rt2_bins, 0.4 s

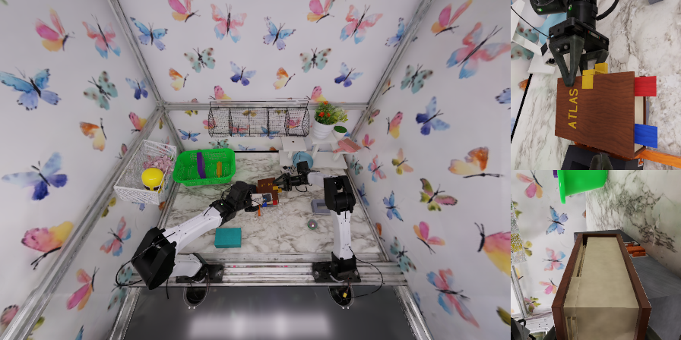R 435 -64 84, -6 98 -21, 0 -21 -98, 46. L 292 38 185, 56 -62 -55, -79 -19 -59, 0. Camera -124 59 888, 64 0 -77, 0 -100 0

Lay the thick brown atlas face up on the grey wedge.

0 127 129 121 127 127 128 255 128 128 128 128 128 128 255
